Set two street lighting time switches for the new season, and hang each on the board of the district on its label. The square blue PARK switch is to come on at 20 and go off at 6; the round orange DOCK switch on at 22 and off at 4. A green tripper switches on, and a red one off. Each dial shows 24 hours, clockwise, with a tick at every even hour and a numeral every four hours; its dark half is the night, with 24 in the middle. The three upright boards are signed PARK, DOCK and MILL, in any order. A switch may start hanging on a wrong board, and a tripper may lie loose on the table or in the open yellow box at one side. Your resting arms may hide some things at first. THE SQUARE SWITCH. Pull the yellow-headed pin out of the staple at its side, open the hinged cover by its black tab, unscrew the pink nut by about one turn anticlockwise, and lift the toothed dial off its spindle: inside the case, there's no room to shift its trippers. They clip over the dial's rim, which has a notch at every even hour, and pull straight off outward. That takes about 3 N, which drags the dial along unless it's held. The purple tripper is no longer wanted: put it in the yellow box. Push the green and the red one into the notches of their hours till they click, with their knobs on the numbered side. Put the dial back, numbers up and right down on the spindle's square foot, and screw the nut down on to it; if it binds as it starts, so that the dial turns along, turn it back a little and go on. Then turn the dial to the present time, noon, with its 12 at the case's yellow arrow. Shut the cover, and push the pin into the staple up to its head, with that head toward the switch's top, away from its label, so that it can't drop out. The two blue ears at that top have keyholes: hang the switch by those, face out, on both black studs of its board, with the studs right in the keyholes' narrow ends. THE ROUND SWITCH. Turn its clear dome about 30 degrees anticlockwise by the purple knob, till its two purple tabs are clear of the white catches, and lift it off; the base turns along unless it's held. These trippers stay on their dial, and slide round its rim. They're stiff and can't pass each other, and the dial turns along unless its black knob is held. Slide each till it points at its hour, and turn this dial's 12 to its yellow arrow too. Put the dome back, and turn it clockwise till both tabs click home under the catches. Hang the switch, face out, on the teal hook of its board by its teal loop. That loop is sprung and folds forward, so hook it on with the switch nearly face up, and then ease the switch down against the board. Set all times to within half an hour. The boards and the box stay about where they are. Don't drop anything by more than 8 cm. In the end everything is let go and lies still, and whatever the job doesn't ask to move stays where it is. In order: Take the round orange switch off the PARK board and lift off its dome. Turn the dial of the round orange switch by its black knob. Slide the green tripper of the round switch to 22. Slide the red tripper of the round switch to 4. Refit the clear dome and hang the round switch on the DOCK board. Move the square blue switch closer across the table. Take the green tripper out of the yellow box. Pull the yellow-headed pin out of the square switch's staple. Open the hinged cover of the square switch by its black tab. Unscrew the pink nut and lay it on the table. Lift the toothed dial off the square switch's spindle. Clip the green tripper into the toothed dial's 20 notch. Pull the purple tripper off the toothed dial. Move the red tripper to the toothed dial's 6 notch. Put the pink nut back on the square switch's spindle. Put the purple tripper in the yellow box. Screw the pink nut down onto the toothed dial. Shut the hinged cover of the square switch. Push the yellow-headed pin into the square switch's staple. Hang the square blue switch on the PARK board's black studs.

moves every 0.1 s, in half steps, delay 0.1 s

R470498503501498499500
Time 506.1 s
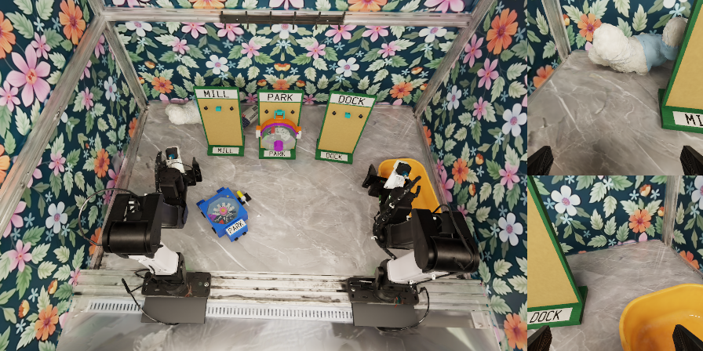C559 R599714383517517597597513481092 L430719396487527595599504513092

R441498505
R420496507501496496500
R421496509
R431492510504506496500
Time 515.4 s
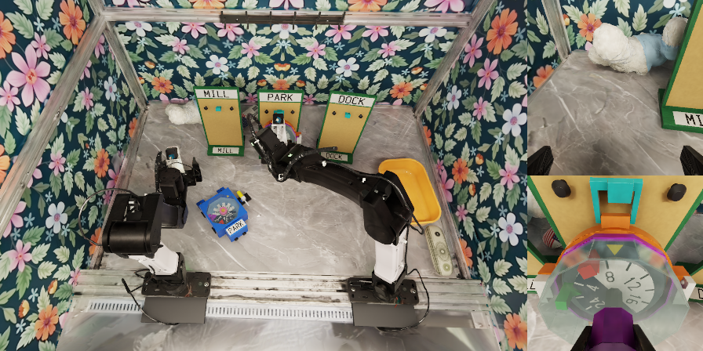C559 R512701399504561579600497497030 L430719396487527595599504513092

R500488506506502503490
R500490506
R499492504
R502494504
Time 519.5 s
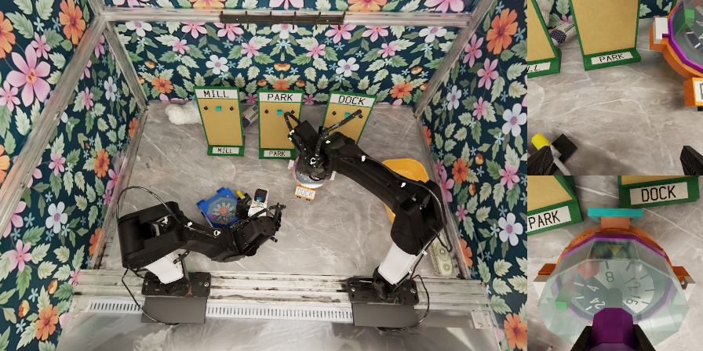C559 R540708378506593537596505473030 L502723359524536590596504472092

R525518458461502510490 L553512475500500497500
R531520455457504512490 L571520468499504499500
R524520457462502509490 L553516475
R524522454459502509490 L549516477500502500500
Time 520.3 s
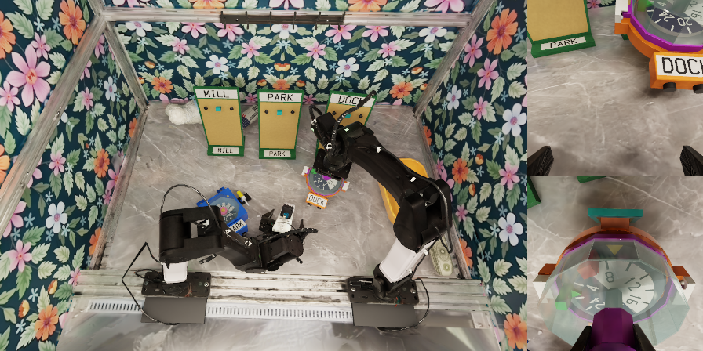C559 R551710375501599517592505462030 L522731349533538587593503463092

R521534448452500510490 L554518474501502499500
R526540445448502512490 L568528468500506500500
R518538448452502510490 L551522474
R507546452459500509490 L551520474500502500500
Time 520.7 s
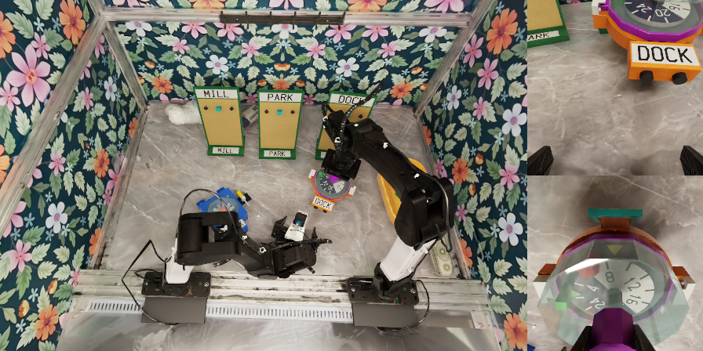C559 R557712373498600507591504459030 L531734344537538585591502459092

R495550452465496508490 L556520472499504501500
R492560452465496508490 L567526466500506503500
R494560454466496507490 L550524473
R491566456469498507490 L525518485
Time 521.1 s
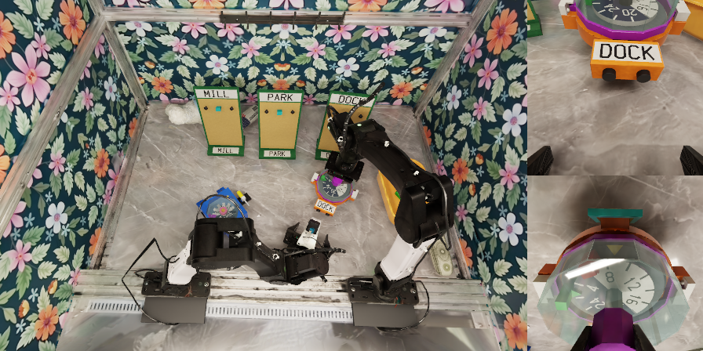C559 R559715372497600502591504458030 L541737339541538583590500456092

R490568461472498507490 L506510497
R490562461472498507490 L499504501
R491558462472498507490
R490554464473498505490
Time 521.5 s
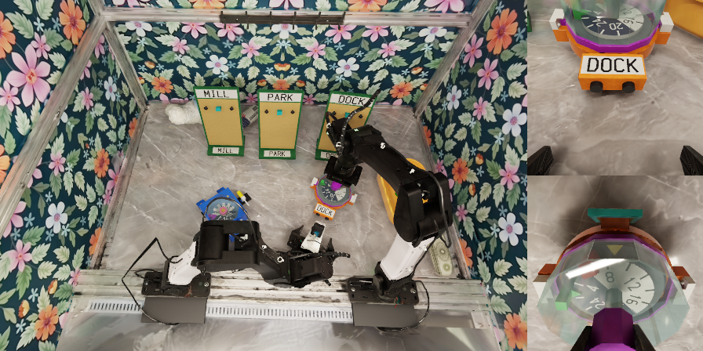C559 R559721371497600501591503458030 L543738338542539582589501455092

R493548461473498505490
R493548458470498505490
R493548458470498505490 L499504501
R491550456470498505490
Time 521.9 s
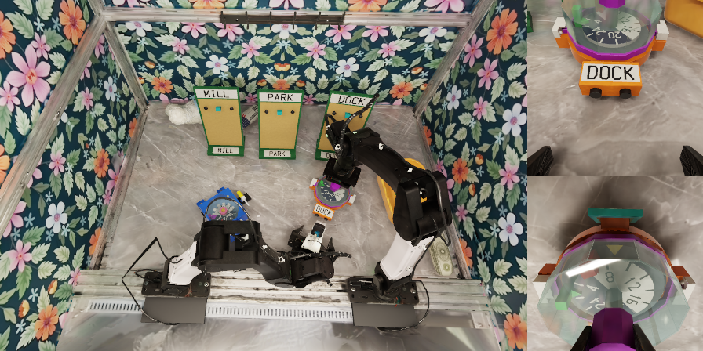C559 R559724372497600502591504458030 L543739338541539583590501455092

R493552455470498505490
R494550454470498505490
R493550455470498505490
R493544455470500505490
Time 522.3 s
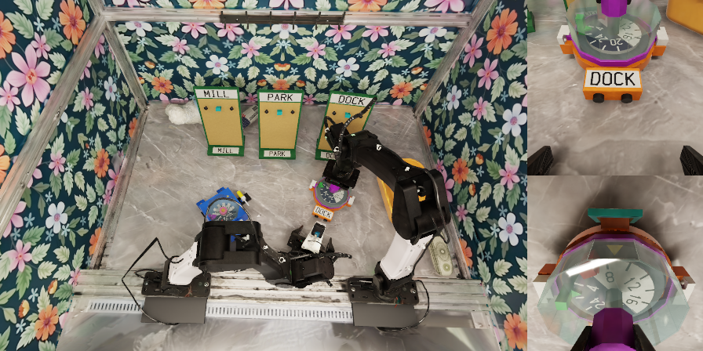C559 R559727372497600502591504459030 L543739338540539583590502456092

R494540454470500505490
R494540454470500505490
R495540452469500504490
R494540451469498504490
R494540451469498504490
R493540455472498504490
R495536455473498502490
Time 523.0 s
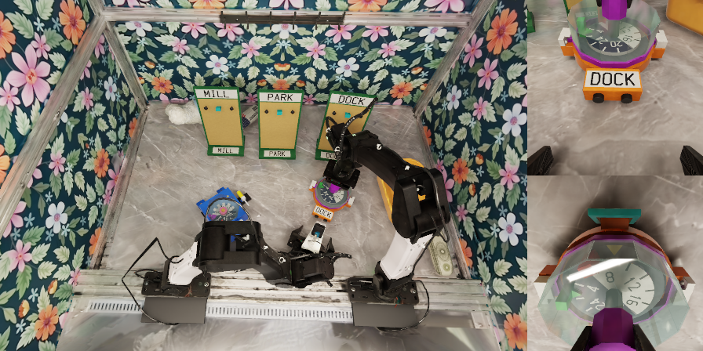C559 R559728373495600501590505457030 L543739338540539583590502456092

R495532452475498501490
R494532454475498501490
R495532452475498501490
R494528462476498500490 L509502519
R496524472479498499490 L519506542
R496520480480500498490 L526510557
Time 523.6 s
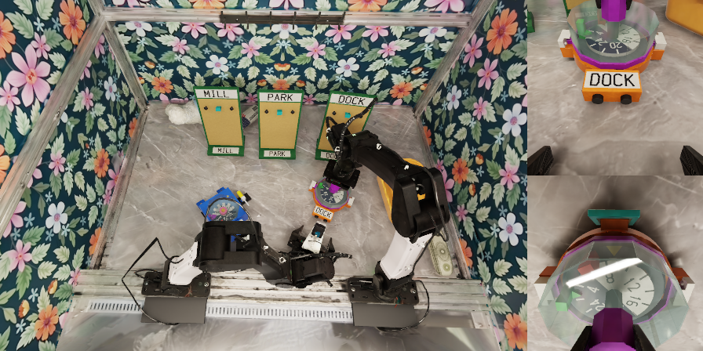C559 R559728373495600501590505458030 L544739339540538583590502456092

R495516487483500498490 L525510567
R495514487484500499490 L522506550
R497510492487500499490 L523504537
R496508496490500499490 L522504532499506499500
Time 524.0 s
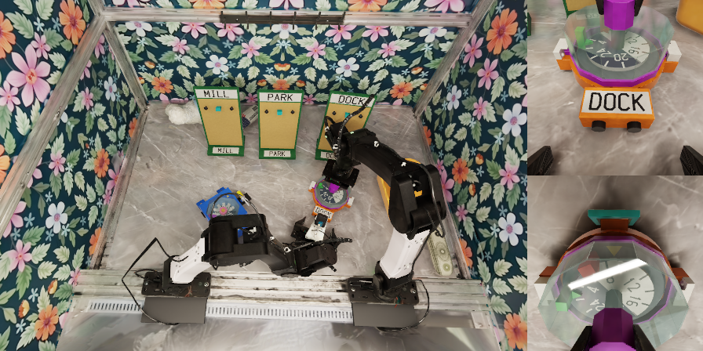C559 R559729374496600498591503458030 L547741347538538584591502458092

R496506499493500499490 L520506532
R496504502494500500490 L514506529
R497502500 L512506525
R497502500 L514506521
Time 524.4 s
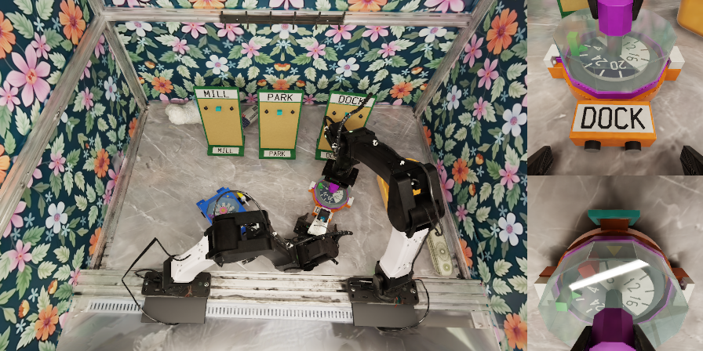C559 R559729374497600497591502458030 L549742351539539584590501457092

R496502499 L512506522
R496502499 L511506524
R496502499 L511506524
R497502500 L509504519
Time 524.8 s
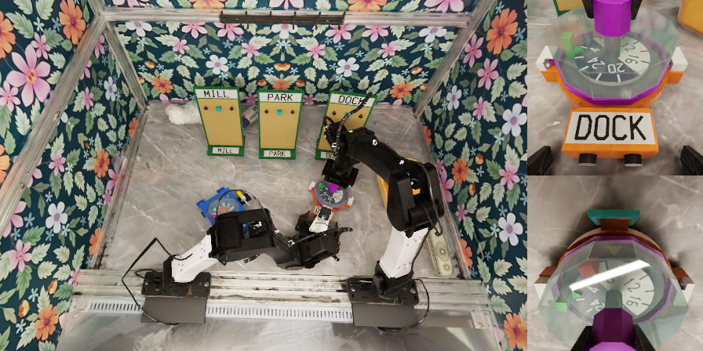C559 R559729374497600496591501458030 L551743353539539583590501457092

L506502514
L505500510
L503498508
L503498508
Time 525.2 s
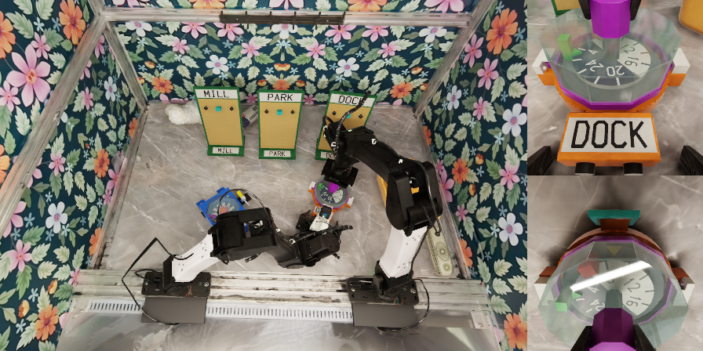C559 R559729374497600495591501458030 L551744354539539583590501457092

L503500508
L502500507
L502500504
hold
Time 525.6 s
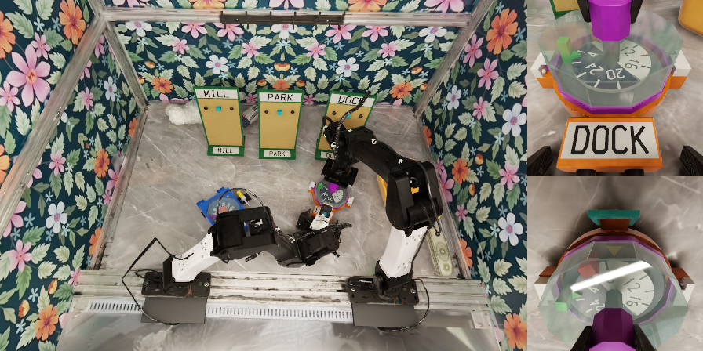C559 R559729374497600495591501458030 L551743355540539583590501456092

hold
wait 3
L499502507
L499502513
L499502518499498501500
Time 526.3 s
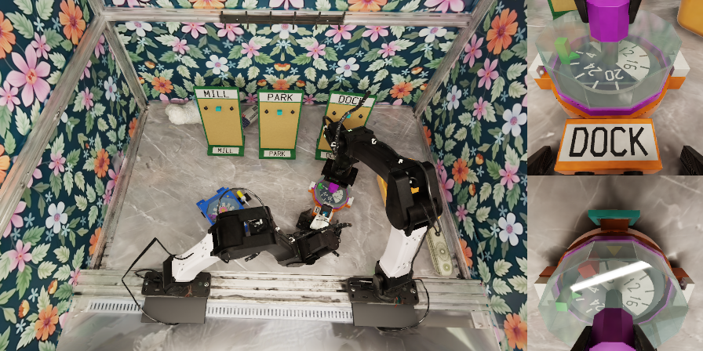C559 R559729374497600495591501458030 L552744356541539583590501456092

L499500518
L502498510
hold
hold
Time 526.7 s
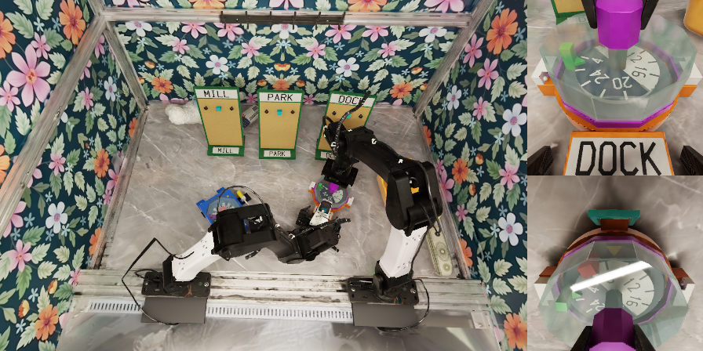C559 R559729374497600495591501458030 L551743358540539583590500457092

hold
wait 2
L500502500500500503460
L499502499500500503460
L499500499501500501460
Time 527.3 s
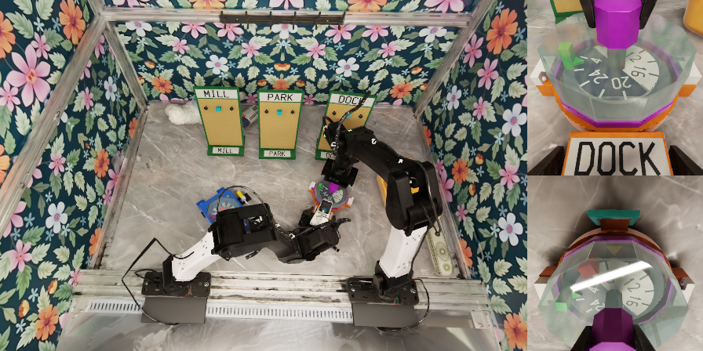C559 R559729374497600495591501458030 L552744358540539583590501457070

L499500499501500501460
L501500499501500501460
L499502499501500501460
L500500500
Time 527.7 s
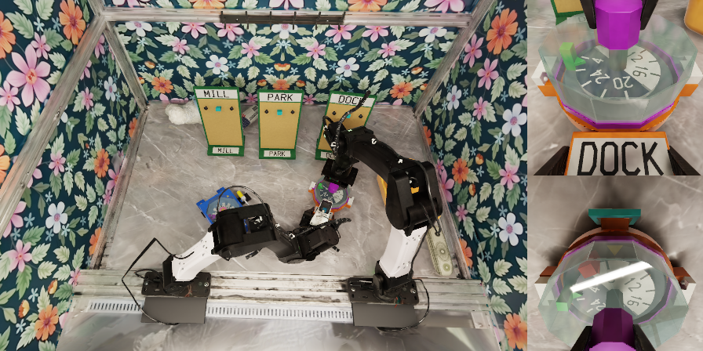C559 R559729374497600495591501458030 L551744358540539583590501457066

L500500500
R500500500500486500490
R500500500500474500490
R500500500500462500490
R500500500500454500490
R501500499500448500490
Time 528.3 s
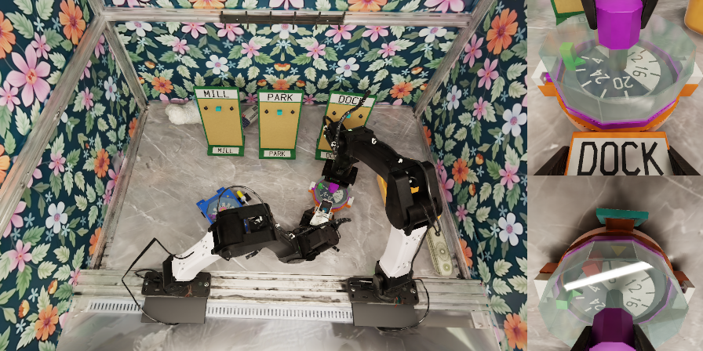C559 R559729374497600494594501466030 L551744359539539583590502457066

R500500500501446499490
R500500500501446499490
R500500500501444499490
R500500500500444497490
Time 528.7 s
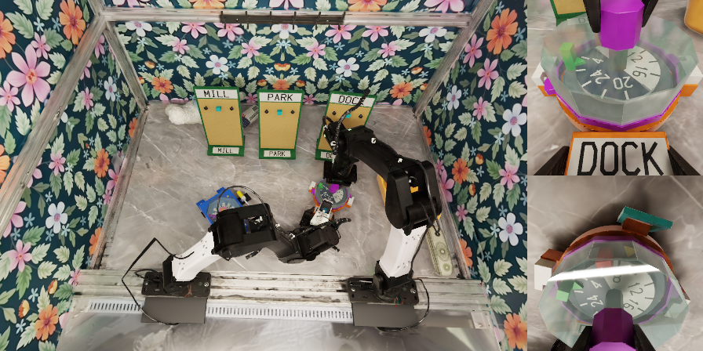C559 R559729374498600494599502488030 L552743359539539583590502457066

R500500500500444497490
R499500499500458497490
R499500499500472497490
R499500499500482497490
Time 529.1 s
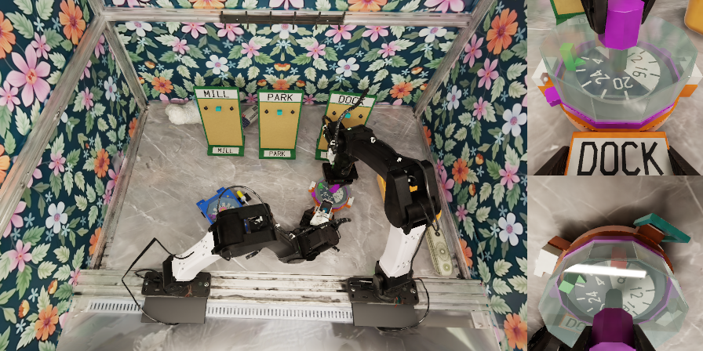C559 R559729374499600493600502509030 L552743359539539583590502457066

R499500499500488497490
R499500499500490497490
R499500499500492497490
R499500499501494499490
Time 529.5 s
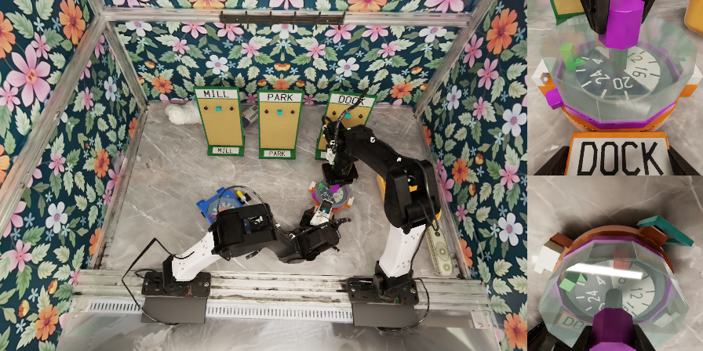C559 R559729374499600493599502513030 L552743359539539583590502457066

hold
hold
hold
hold
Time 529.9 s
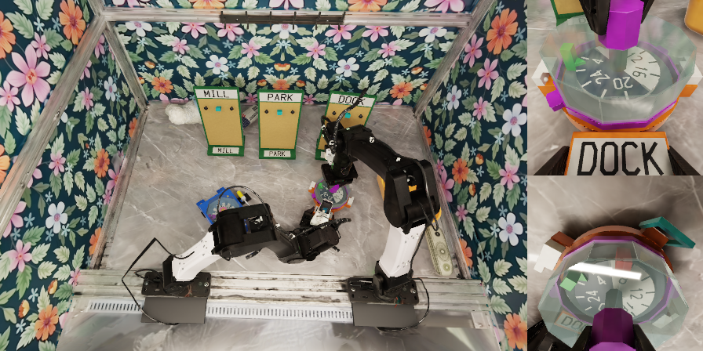C559 R559729374500600493599501515030 L552743359539539583590502457066

R501486499
R501470499
R501446499
R500424497
R500406494
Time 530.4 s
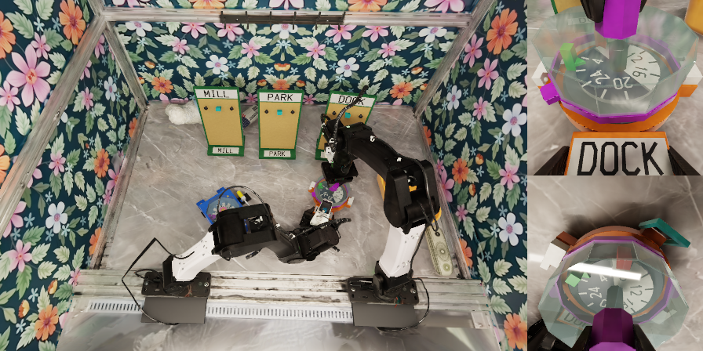C559 R559726375500600494599501516030 L552743359539539583590502457066

R502398489
R477422484 L499502499500500500523
R450450481494502497490 L499502499500500500523
R433478479493504496490 L499500499500500500521
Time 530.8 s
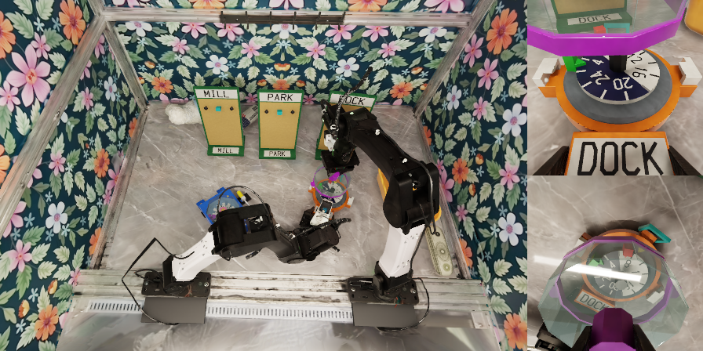C559 R555713377499600497598502518030 L551744359539539583590502457077

R426500483491506497490 L494490500503508497500
R427512490493510496490 L487482502505516494500
R428512496494512497490 L486474501507524493500
R421508500496512499490 L487464505508528494500
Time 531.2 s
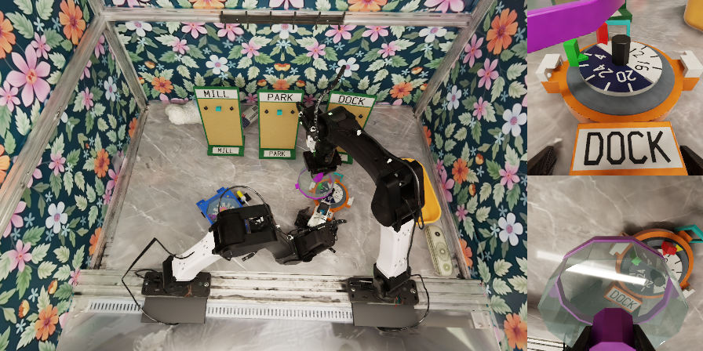C559 R541713375500600495598501521030 L550745358542538582589501454088

R419506502496512499490 L490456507510530493500
R421508500496512499490 L495450506511532491500
R423512497494512497490 L496444504514534488500
R425514496496512496490 L499436504514534485500
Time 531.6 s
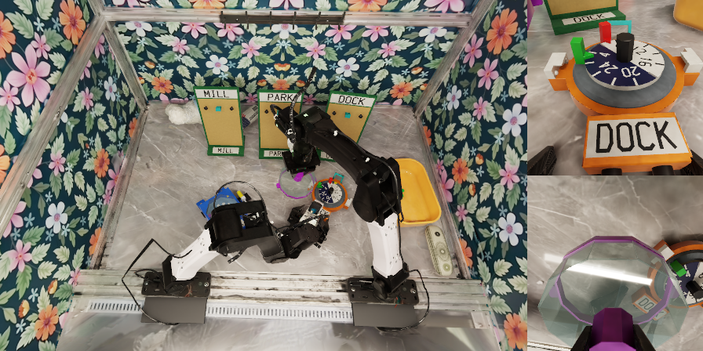C559 R526714377499600496598502521030 L545745359552536577583502444088

R429516494496512496490 L502432504515534484500
R449538493496512496490 L502424504516538480500
R470556494496512496490 L500420503518540478500
R491550497496512496490 L504424501516534480500
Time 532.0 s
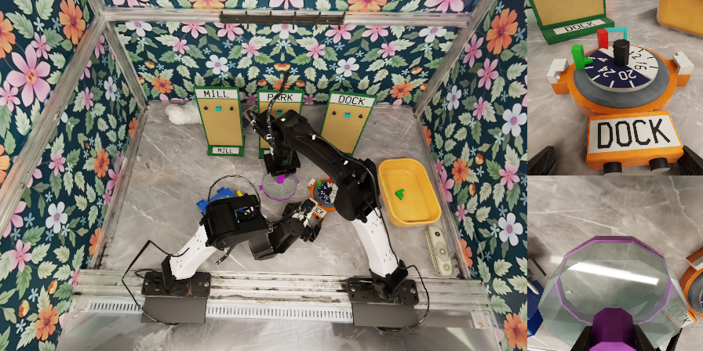C559 R513718376499600495598502520030 L541743360563533570574502432088

R499554504497510497490 L514430497515524481500
R502554504497508497490 L521436495511516483500
R503556503497506497490 L518444495509512484500
R502542504499506499490 L513450498508508488500
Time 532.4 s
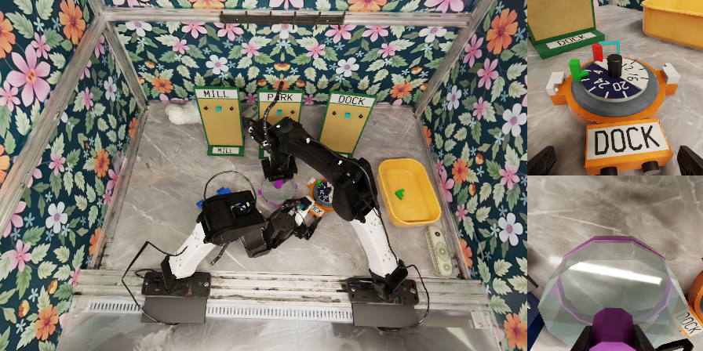C559 R512725375500600494598501518030 L541740360570529565567502426088

R503538506500506500490 L510454501507506490500
R503534506500506500490 L509460503505504491500
R504532504500506500490 L503476503503502494500
R503520506500506500490 L500496500
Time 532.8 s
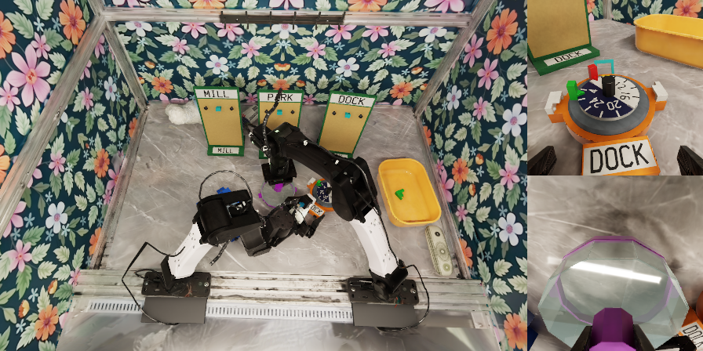C559 R512730375501600494598500518030 L542734360574523564565501424088

R503518506500506500490 L497504500
R504520504500506500490 L497506500
R506526503499506499490 L499506501
R507526501499506499490 L500504500
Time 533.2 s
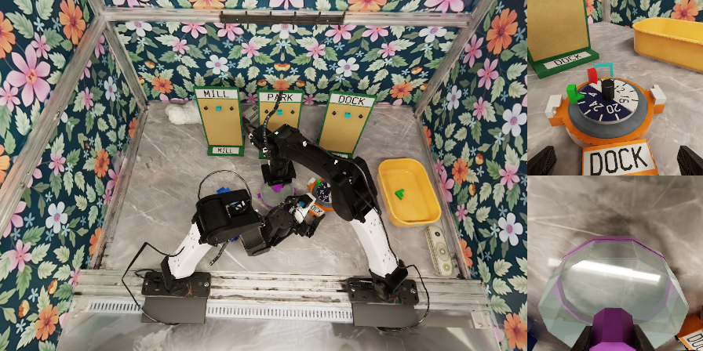C559 R512732376500600494598501518030 L542733360574523563565500424088

R506518503499506499490 L500504500
R507516501499506499490 L500504500
R507512501499506499490
R508512500497506497490 L500504500
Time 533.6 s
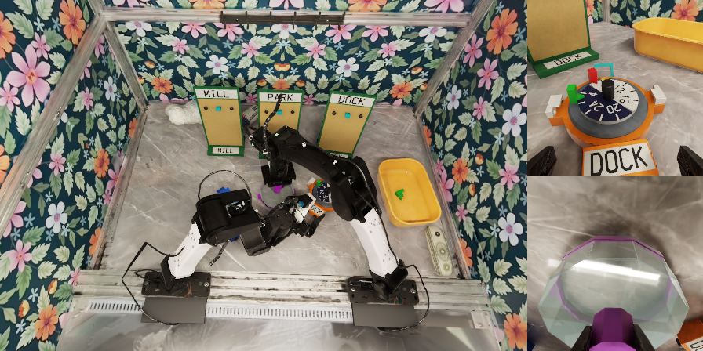C559 R512733376500600495598501518030 L542733360574523563565500424088

R508510500497506497490 L500504500
R508508500497506497490
R508508500497506497490
R508508500
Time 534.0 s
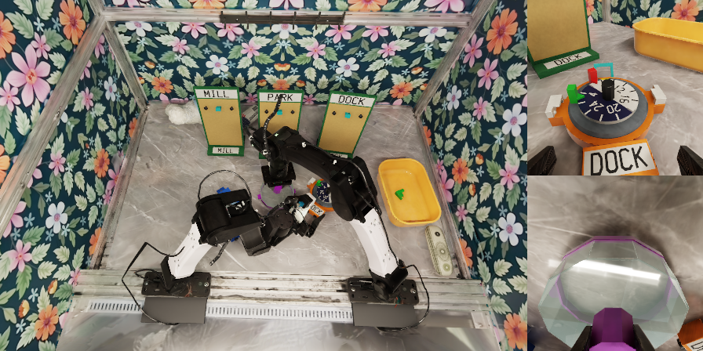C559 R512734376500600495599501517030 L542733360574523563565500424088

R506508500
R504506498
R503506497
R503506497
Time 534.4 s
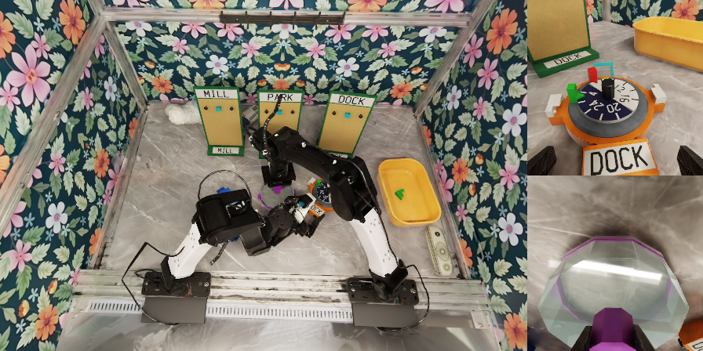C559 R512734376500600494599501516030 L542733360574523563565501424088

R503506497
R503506497
R503506497
R503504497
R503504497
R503504497
R503504497
R503504497
R501504499
R501504499500500500522 L500500500500500500460
R501504499500500500522 L500500500500500500460
R501504499500500500521 L500500500500500500463
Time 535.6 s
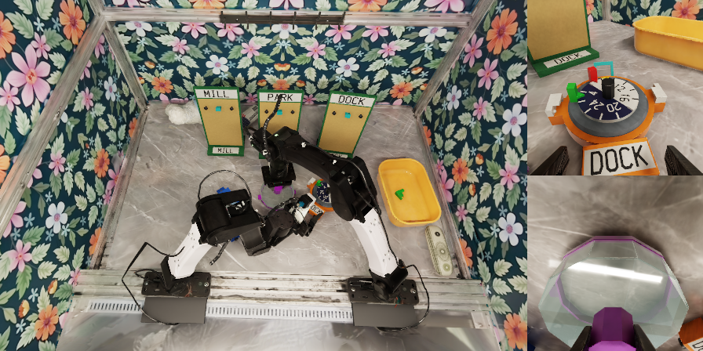C559 R513735375501600493599500516040 L542733360574523563565501424059

R495490506 L500500500500500500484
R493484507504500504500 L500500500500500500491
R493484510504500504500
R493484510504500504500
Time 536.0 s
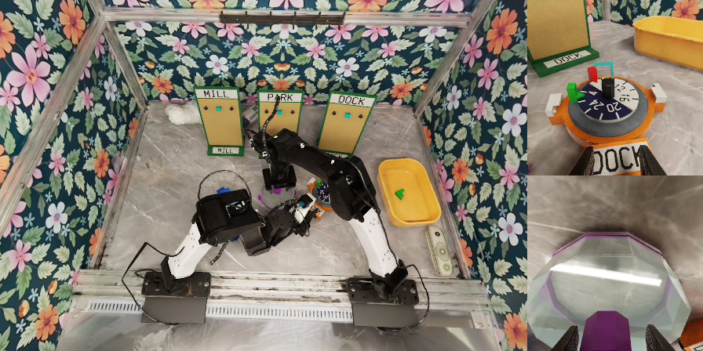C559 R513737374502600491599499515051 L542733360574523563565501424033

R495484509504500504500
R495456509504498504500
R495430509
R497406509
R503402503
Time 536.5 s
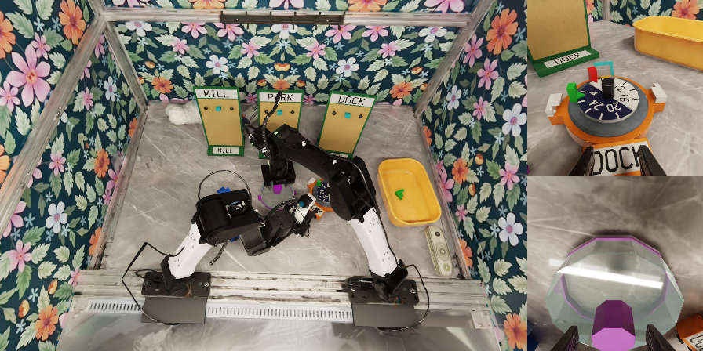C559 R511730377499600494599501515051 L542733360574523563565501424033

R527440492496516496500
R546482485491532492500
R563512482490546490500
R560500491497554494500
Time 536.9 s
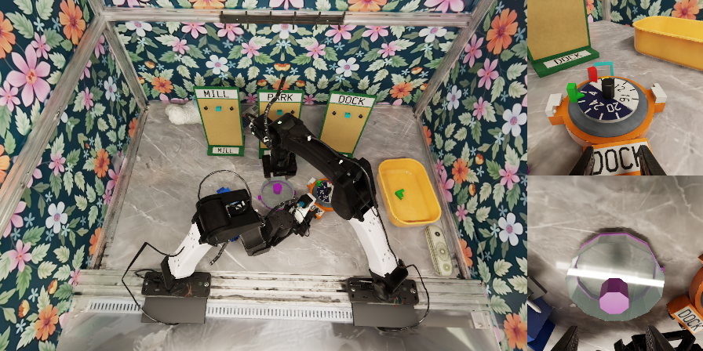C559 R514723377500600493600500508051 L542733360574523563565501424033

R548478501509558503500
R539468508514558505500
R537474510514558505494
R539482511512558505494
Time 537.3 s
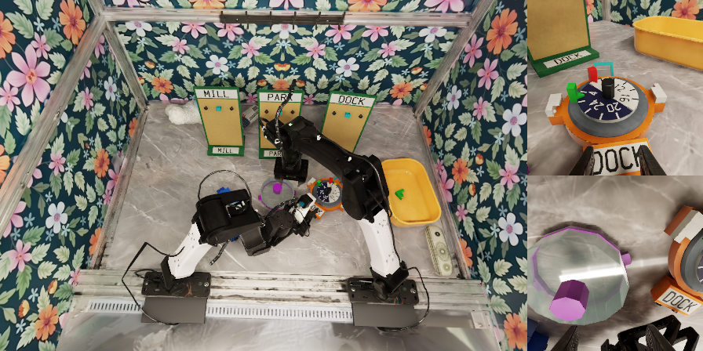C559 R523725375502600490598496481051 L542733360574523563565501424033

R540490510510560504493
R541490511509560503500
R540486510511560502495
R540486510511560502500
